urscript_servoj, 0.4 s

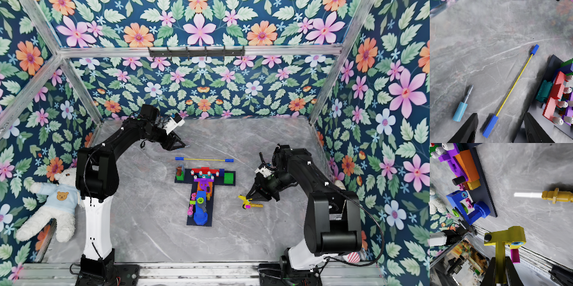R joints 2 89 62 -71 -43 11, 228 -184 130, -14 68 -72, -27 -73 -63, 10. L joints -11 130 109 -42 41 33, 500 94 111, 20 -70 -68, -84 -48 24, 52. Camera -119 -67 883, 62 1 -78, 0 -100 -1
servoj([0.0279, 1.5506, 1.0758, -1.2430, -0.7534, 0.1889]) # right
rq_move(227) # right
servoj([-0.1942, 2.2644, 1.9096, -0.7386, 0.7132, 0.5723]) # left
rq_move(112) # left

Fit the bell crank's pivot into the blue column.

servoj([0.0566, 1.5209, 1.0128, -1.1260, -0.8348, 0.0240]) # right
rq_move(255) # right
servoj([-0.0884, 2.4003, 2.0631, -0.8364, 0.8789, 0.9179]) # left
